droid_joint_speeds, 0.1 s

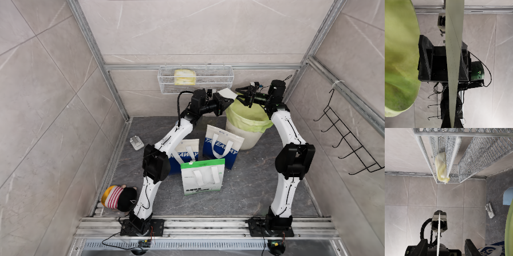R joints -1 121 119 -6 -65 79, 554 -171 380, 45 89 -5, 3 -8 -100, 39. L joints -32 128 128 2 38 -92, 480 -124 390, 33 -94 2, 1 2 100, 0. Camera -122 62 887, 65 1 -76, 0 -100 -1

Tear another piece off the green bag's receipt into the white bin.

[0.21, 0.21, 0.31, -0.03, 0.20, 0.06, 0.56, 0.00, 0.00, 0.00, 0.00, 0.00, 0.00, 1.00]
